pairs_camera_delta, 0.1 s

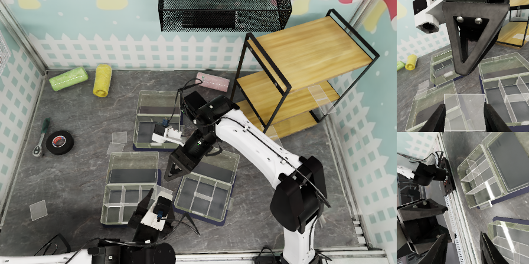R -72 111 706, -64 71 30, 22 -21 95, 39. L -101 172 691, 20 -68 70, 90 40 14, 47. Camera 863, 4 -47 -88

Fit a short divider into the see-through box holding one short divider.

R: position x=-1 y=+2 z=-1 rotation rx=-1.1 ry=-0.2 rz=+0.0 grip=+1 | L: position x=+0 y=+0 z=+0 grip=-4
